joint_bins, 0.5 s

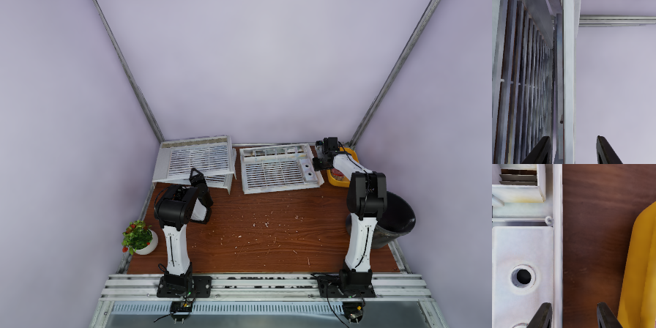R joints -2 127 99 -29 1 -8, 550 -318 58, 51 -2 -86, 9 -99 8, 40. L joints -10 119 37 83 -36 -90, 463 321 117, 90 43 0, 0 0 100, 41. Camera -112 53 891, 63 2 -78, 0 -100 -2

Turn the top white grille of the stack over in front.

128 124 128 122 130 126 109 128 128 128 128 128 128 114
